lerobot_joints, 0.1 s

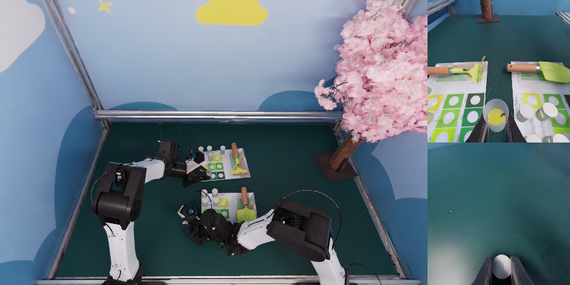R joints 66 121 53 37 3 2, 223 153 19, 42 75 -52, 87 -49 0, 21. L joints -11 115 68 -11 61 55, 387 79 89, 8 -91 -41, -100 -9 0, 20. Camera -129 64 895, 65 -1 -76, 0 -100 1
{"right_j1.pos": 65.9, "right_j2.pos": 120.5, "right_j3.pos": 52.9, "right_j4.pos": 36.6, "right_j5.pos": 3.4, "right_j6.pos": 1.5, "right_grip.pos": 23, "left_j1.pos": -10.8, "left_j2.pos": 115.3, "left_j3.pos": 67.9, "left_j4.pos": -10.9, "left_j5.pos": 60.9, "left_j6.pos": 55.1, "left_grip.pos": 21}

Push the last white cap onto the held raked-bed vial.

{"right_j1.pos": 58.7, "right_j2.pos": 106.9, "right_j3.pos": 50.9, "right_j4.pos": 26.8, "right_j5.pos": -9.1, "right_j6.pos": -5.9, "right_grip.pos": 10, "left_j1.pos": -10.8, "left_j2.pos": 115.2, "left_j3.pos": 67.9, "left_j4.pos": -10.0, "left_j5.pos": 60.6, "left_j6.pos": 54.0, "left_grip.pos": 6}
